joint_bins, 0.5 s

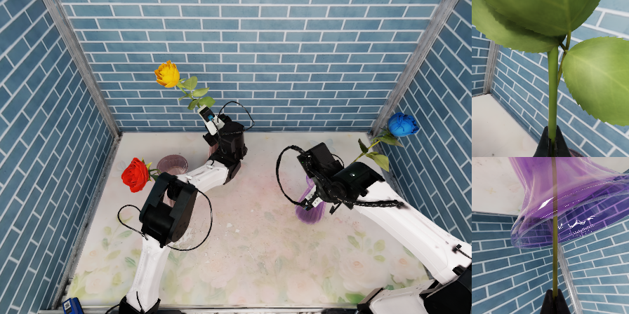R joints 34 81 78 -60 49 -104, 330 -240 270, 66 -46 -60, 71 65 27, 2. L joints -31 129 96 42 -67 -14, 563 151 278, 81 59 6, 53 -77 37, 2. Camera -119 58 893, 64 -1 -77, -1 -100 0

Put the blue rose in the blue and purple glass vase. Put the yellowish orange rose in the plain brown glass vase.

128 127 127 129 128 128 0 128 128 129 128 128 128 0
